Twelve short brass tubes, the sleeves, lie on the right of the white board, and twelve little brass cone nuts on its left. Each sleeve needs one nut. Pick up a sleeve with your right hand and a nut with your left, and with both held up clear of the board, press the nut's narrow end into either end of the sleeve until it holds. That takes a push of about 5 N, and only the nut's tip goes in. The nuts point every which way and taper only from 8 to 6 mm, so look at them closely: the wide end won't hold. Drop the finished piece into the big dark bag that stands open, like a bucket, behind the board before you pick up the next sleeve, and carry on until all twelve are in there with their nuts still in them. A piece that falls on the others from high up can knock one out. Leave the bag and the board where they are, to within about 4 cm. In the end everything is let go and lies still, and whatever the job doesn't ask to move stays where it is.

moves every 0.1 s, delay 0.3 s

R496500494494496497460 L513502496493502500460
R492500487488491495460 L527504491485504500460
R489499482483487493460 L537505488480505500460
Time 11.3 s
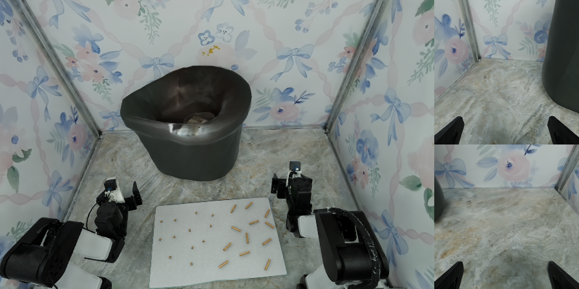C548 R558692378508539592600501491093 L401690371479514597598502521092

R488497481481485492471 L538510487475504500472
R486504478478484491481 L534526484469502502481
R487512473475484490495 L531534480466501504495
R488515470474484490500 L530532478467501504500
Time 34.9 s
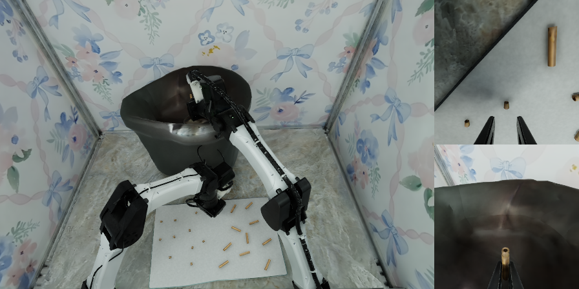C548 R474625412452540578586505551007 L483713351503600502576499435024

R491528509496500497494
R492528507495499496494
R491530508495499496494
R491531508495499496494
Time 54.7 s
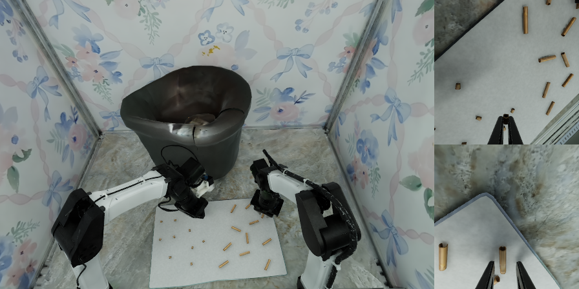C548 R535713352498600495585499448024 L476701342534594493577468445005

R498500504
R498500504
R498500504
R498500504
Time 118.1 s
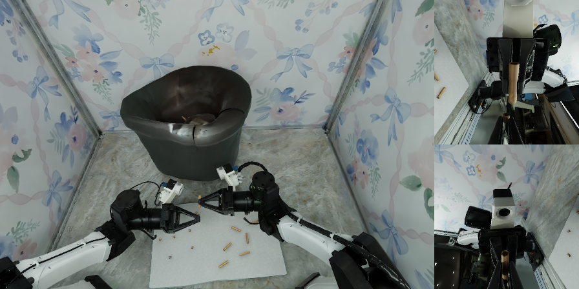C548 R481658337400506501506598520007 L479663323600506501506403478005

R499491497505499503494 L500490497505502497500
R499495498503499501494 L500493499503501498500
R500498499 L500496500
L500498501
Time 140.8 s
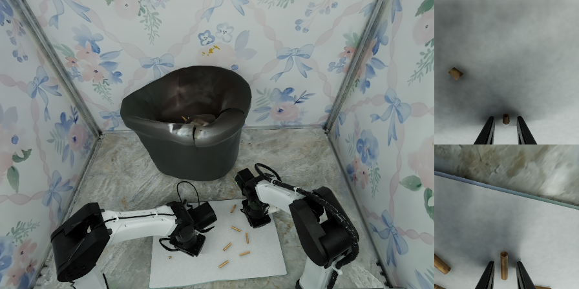C548 R526714343497600498528499404024 L466718320500600501592500460024

R500500501501500500492 L500500500500500500491
R500499501501500500494
R501499501501500500494
R501499501501500500494
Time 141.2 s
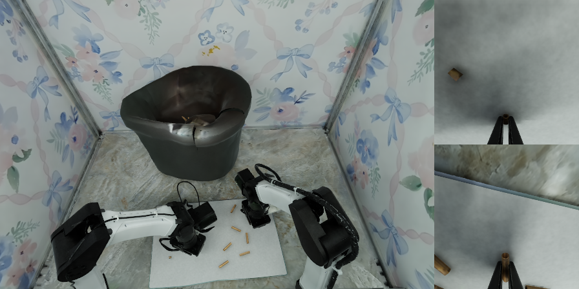C548 R526715343496600498528499404006 L466718320500600501591500460006

R497483500505495505494 L500480500499500493507
R494466499510491509494 L501460500498500485500
R489456499514487513494 L501449500498499477500
R484454500516484516494 L500445500498499473500
R482463496514483516494 L498456496496500473500
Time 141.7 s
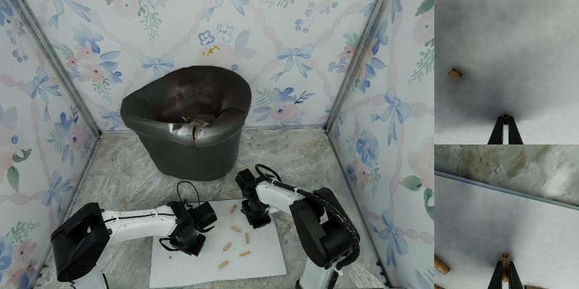C548 R526714342495600500530501405006 L466717320502600501591498459006

R481470495513482515494 L499467493494501474500
R479472496514482516494 L502471492494502473500
R478471499515481517494 L506469494495502471500
R476470500517481518494 L509465495497502469500
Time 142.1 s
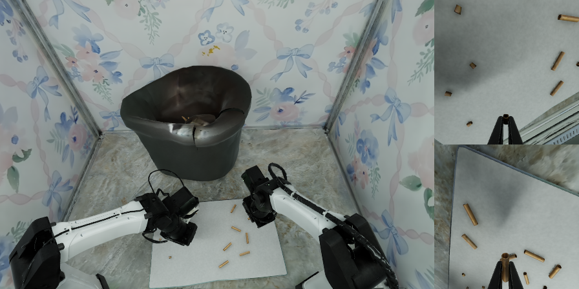C548 R523701342481597515540521411006 L466701322528596502589475462006

R475469501517481518494 L510464496497502468500
R475468501518481518494 L512464495498502467500
R474467502519481518494 L513463495498502467500
R474466502519481519494 L514462495499503466500
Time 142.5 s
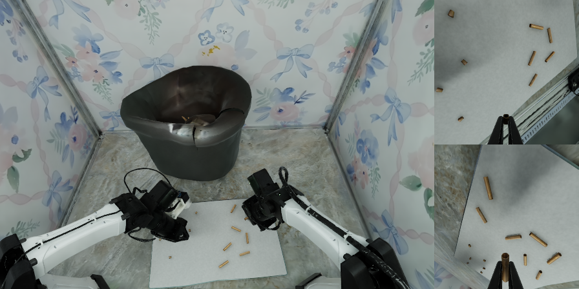C548 R519694339464591522549538421006 L466693321550587499581453465006

R473465503520481519494 L514460496499502466500
R473464503520481520494 L514460496499501466500
R472463503521481520494 L515459495499501465500
R472461503521480520494 L515458496499501465500
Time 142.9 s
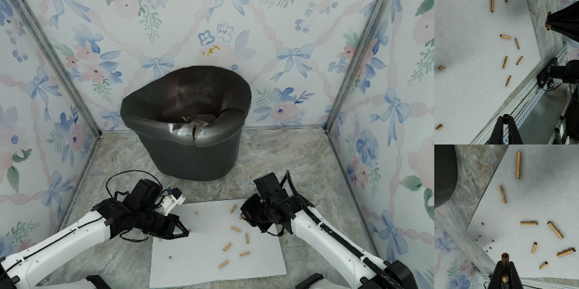C548 R514688338448581528553556436006 L467685321572570498565432467006

R471459503522480520494 L515456497500501465500
R471458503523480520494 L515453499501501465500
R471458501523480520494 L515450501502501464500
R471457501523480521494 L519445505502501464500
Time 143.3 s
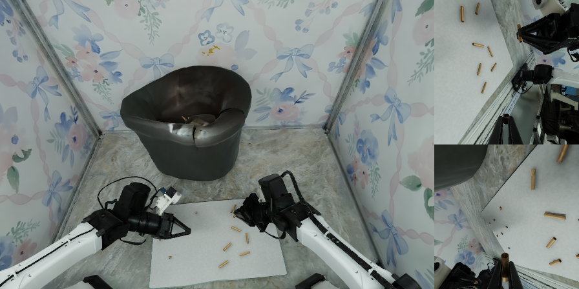C548 R508682338432567529551572453006 L471678320588547498545415472006

R472456501524480521494 L522440509503501465500
R472456501524481521494 L517449507504502473500
R472457500524481521494 L509459500506503481500
R472458499524480521494 L501470495506503487500
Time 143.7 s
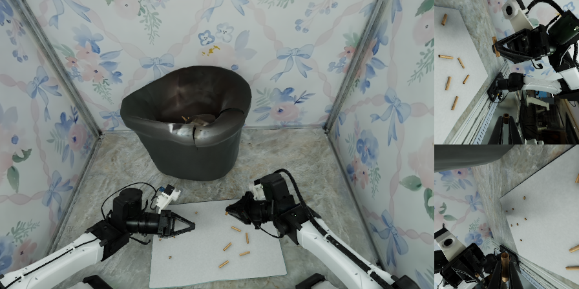C548 R501676338418551526544585471007 L476670322598521501520405476006

R472457497525480521494 L498480493505503492500
R472456495525480521494 L498487492504503494500
R473457492524481520494 L498491492504503496500
R477461491520484517494 L498493494504502496500
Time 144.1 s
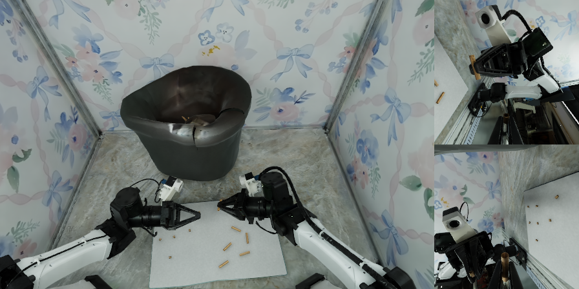C548 R495669339408533520532594491007 L480661325600505502505403475005

R481465489518487514494 L498494495503501497500
R484469489515489512494 L499495497
R486474489513490510494 L499497499
R488479491511491509494
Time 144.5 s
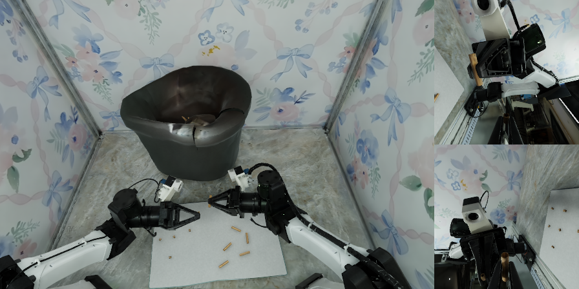C548 R488663340402517511518598508007 L479659323600501500501404473005

R489481491510492508494
R489481491510493508494 L500502501
R490482490510493508494
R492484491509493507494 L500502501
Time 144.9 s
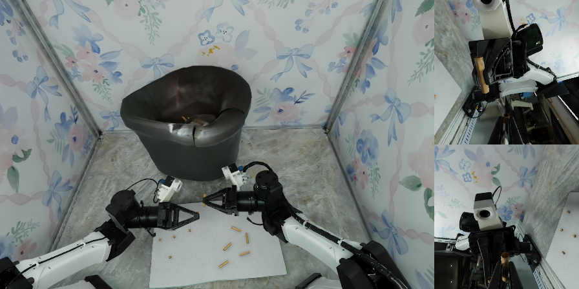C548 R484659338401510506510598517007 L479658323600500499499404471005

R494486493507494505494
R496487494506495504494
R496488494506496504494
R497488494506496504494
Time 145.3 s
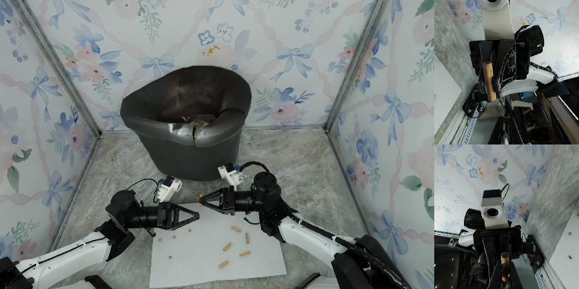C548 R482657337400505503506598521007 L479658323600500499499404471005

R497488495506496503494
R498491496504497503494
R498493498503498502494
R498494499503499501494
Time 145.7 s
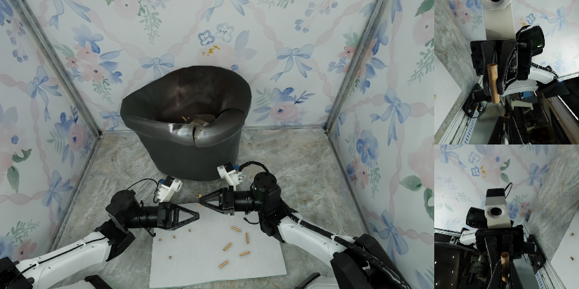C548 R481656337400504501504597523007 L479658323600500499499404471005

R499496500
R500496501
R500497501
R500498501
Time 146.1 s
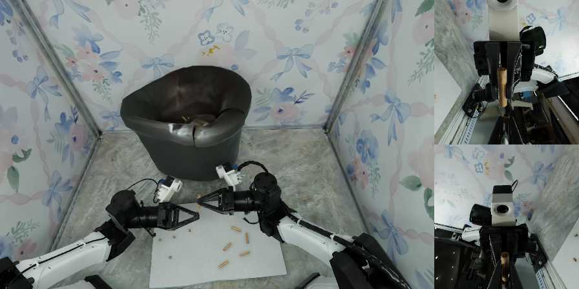C548 R481655336400502499502597525007 L479658323600500499499404472005

hold
hold
hold
hold
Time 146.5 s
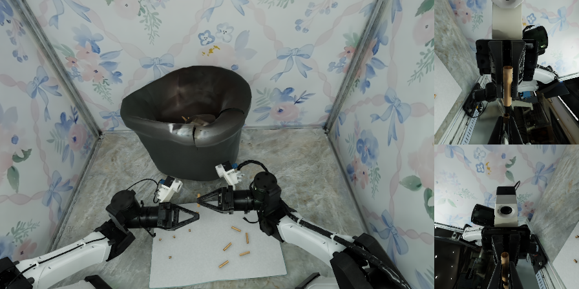C548 R481654336400502499501596526007 L479658322600500499500404472005

hold
hold
hold
hold
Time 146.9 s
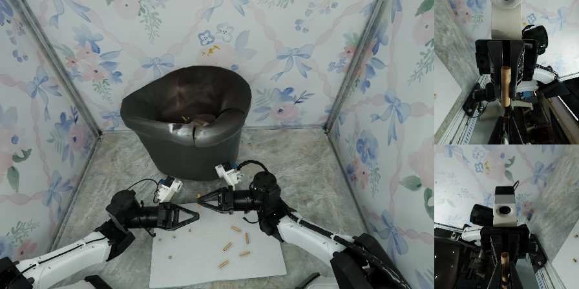C548 R481654336400502499502597526007 L479658322600500499500404472005

R499498498
R498499496
R498499496
R499500498
hold
R500502501
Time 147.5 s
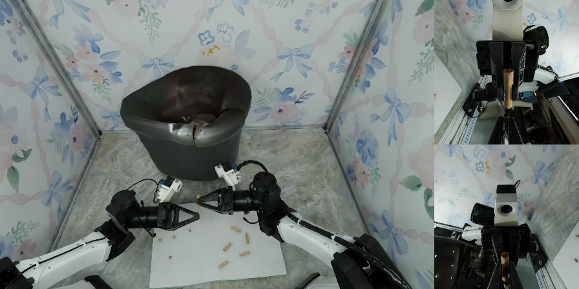C548 R480654335400502498502596526007 L479658322600500499500404472005

R500502501
R500502500
R500502500
R501502500
R501503500
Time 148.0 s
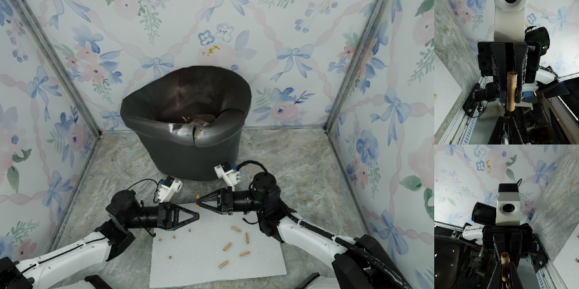C548 R480653335400502498501596527007 L479658322600500499500404472005

R501503500
R501503500
R501503500
R501503500
R501502500
R500502500
hold
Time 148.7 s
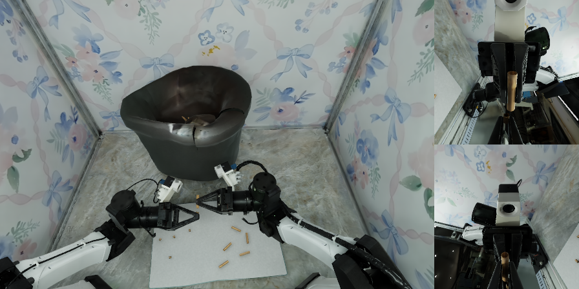C548 R480654335400502499502596527007 L479658322600500499500404472005

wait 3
R500501498
R500502495
R500502494
R500499495
R499497496
R499498496
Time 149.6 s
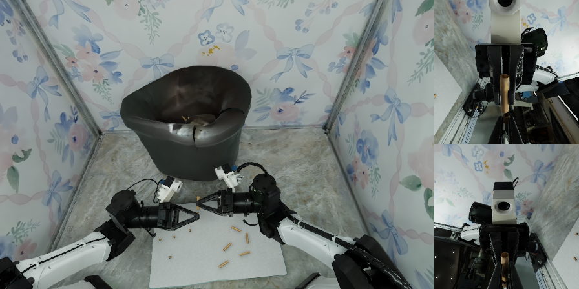C548 R481655334400503499503597525007 L479659323600500499500404472005

R499498496
R499498496
R499498496
R499499497
R499500498
hold
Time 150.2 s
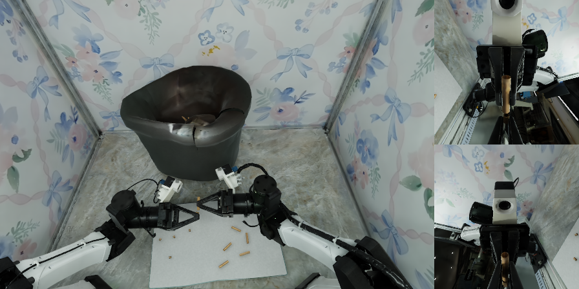C548 R481655334400502500502597526007 L479659323600500499500404472005

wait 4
R499504487498493499494 L498493513502494499500
R498509474495486498494 L497488525504487497500
R498513463493481497494 L495482535506481496500
R498517452491475496494 L492476546508475494500
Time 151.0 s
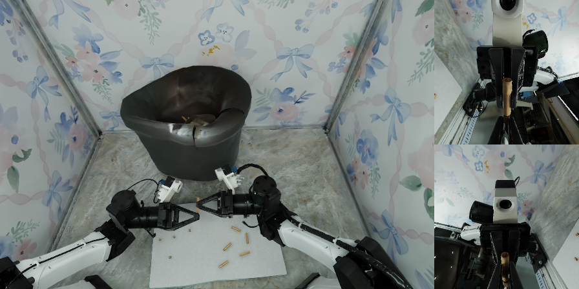C548 R480655333400502499502597526007 L479659322600500499500404472005

R499515455492476496494 L492476544507476494500
R499515456492477496494 L492476544507476494500
R499515456492477496494 L492476544507476494500
R499512466494482497494 L495481535506482496500
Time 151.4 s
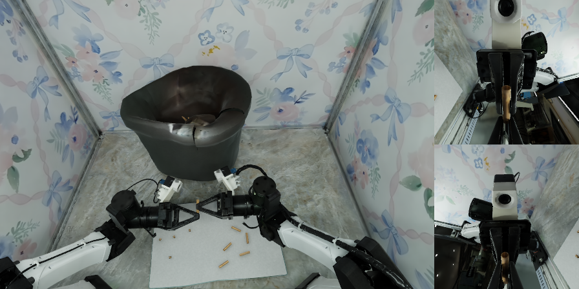C548 R480656332400503497502597525007 L479659323600500500500404472005

R499509474495487498494 L497485527504486497500
R499507479497490498494 L498488522504489498500
R499505484497492499494 L499490518503492498500
R500504488498494499494 L499492514502494499500
R500503491498496499494 L499493511501495499500
R500501494499497500494 L500494509501497499500
R500500496499499500494 L500495506501498499500
R500499499500500500494 L500496504500499500500
R501498502501502501494 L501497501500501500500
R501497503 L501498500
R501497503 L501498500
R501497503 L501498501
R500497503 L501498501
R501497503 L501498501
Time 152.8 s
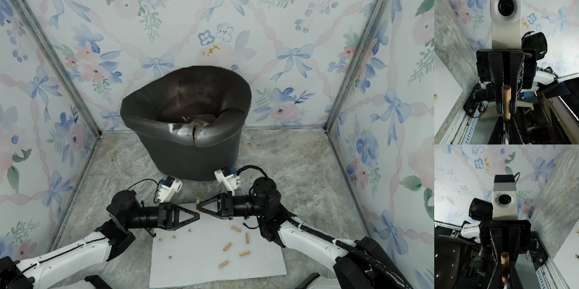C548 R480656332400502498502597526006 L479659323600500499500404472006

R500497503 L501498501
R500497502 L501498501
R500498502
R500498501
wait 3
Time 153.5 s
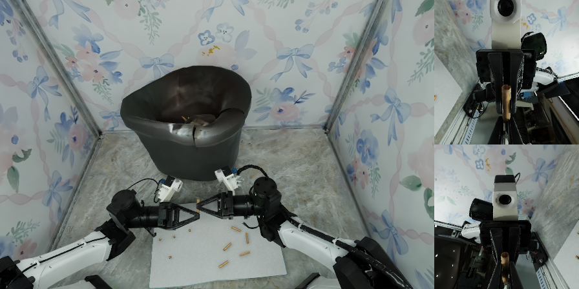C548 R480655332400502498501597526006 L479658323600500499500404471006

L500500500499501500520
L500500500499500500520
L499500499500500500512
L499498499
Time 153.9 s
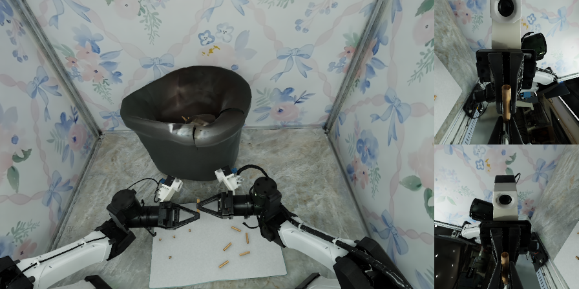C548 R480655332400502498501597526006 L480658323600500499500404471009

L499498499
L499498499
R512492504504503494494 L488502499502502506500
R524484508509505489494 L478507500504504512500
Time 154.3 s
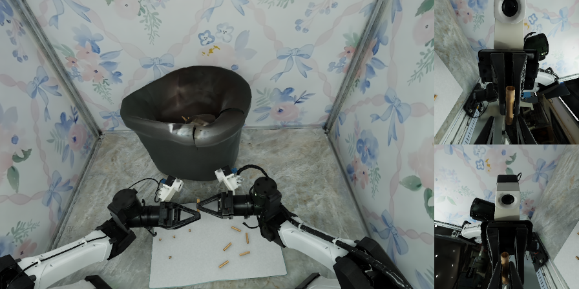C548 R480655332400502498501597526006 L480659323600501499501404472024

R524484508509505489494 L478506500504504512500
R523487512510505485494 L483518498504507516500
R518498516507505480494 L487532496502509521500
R517496522507507477494 L489540498503509525500
R518491524509508476494 L491543497503509527500
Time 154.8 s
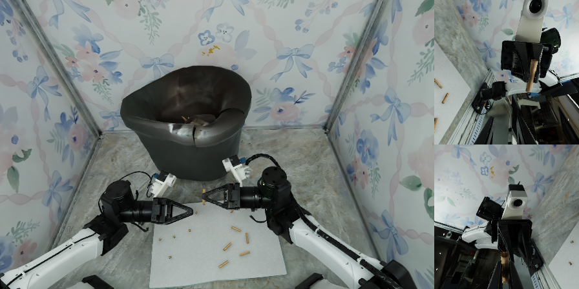C548 R486644335400505505507592538006 L474657325600508499507406466024

R512506517504506480494 L493538493501507521500
R511511519502506479494 L494540494501506522500
R511510522503507478494 L497539496503506523500
R509506520503506483494 L499530499503505519500
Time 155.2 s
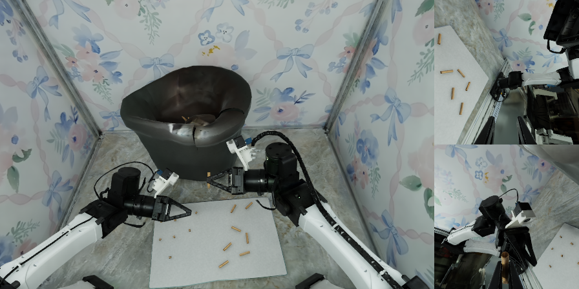C548 R490631340403518514523583551006 L472663327596528493524412460024

R510498521506507483494 L499531500504505520500
R510498523506508481494 L498534502505505521500
R508499522504506484494 L499528502503505518500
R508497525506507483494 L498531504504505520500
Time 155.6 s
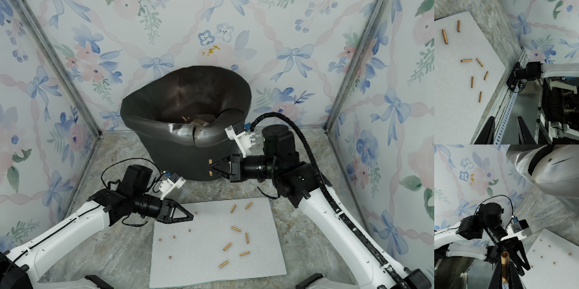C548 R491627346408531523539574555007 L472671327588546490537419455024

R508499527506508481494 L496532505504505522500
R506501524505506484494 L497527504504504518500
R505499526506507483494 L495529506504505520500
R505501528506508482494 L493531508504505522500
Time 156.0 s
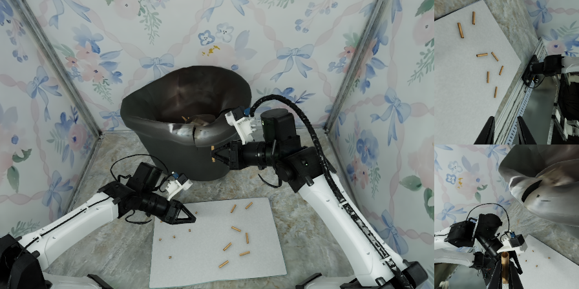C548 R493619353415540534552562559007 L473678329579560489548428449024

R503501526505506484494 L495527508503505519500
R503503530507507485494 L493529509503505520500
R503505534507508484494 L490530509503505521500
R501504533506507486494 L492527509503504519500
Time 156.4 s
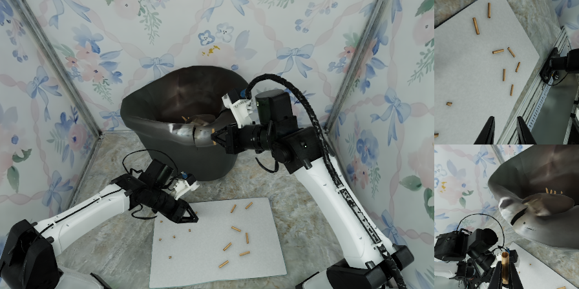C548 R493611361423545545564548561007 L473684332567574489557440443024

R500505539507508487494 L490527510503505520500
R500509541508509487494 L488527511503505521500
R499509542508509488494 L488526513503505520500
R496512546508509490494 L487528513503505521500
